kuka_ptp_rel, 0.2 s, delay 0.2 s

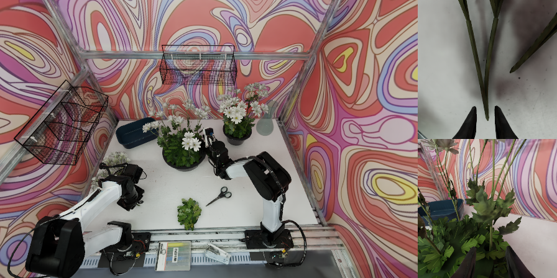R joints 36 110 51 53 5 8, 441 -14 162, 87 49 -9, 48 -87 -12, 31. L joints -11 64 31 -54 -9 -71, 160 301 28, 7 14 -99, 88 -48 -1, 23. Camera -145 -34 857, 64 -2 -77, -2 -100 1

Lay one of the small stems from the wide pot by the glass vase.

R: GRIP(31.0)
L: PTP_REL {A1 -1.94, A2 -2.13, A3 5.31, A4 -7.30, A5 -0.13, A6 -1.97}
L: GRIP(22.9)
